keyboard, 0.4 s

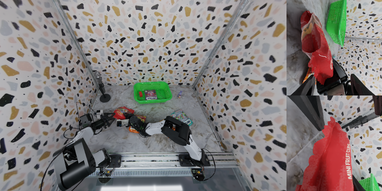R -151 706 361, -72 28 64, 19 -80 57, 39. L -221 657 331, 71 27 66, 18 -96 20, 59. Camera 791, 1 77 64, 100 -2 0

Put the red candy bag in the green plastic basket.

R> d2 r32 w2 i1 e4 l5 x39 L> a21 r16 s19 i2 e4 j5
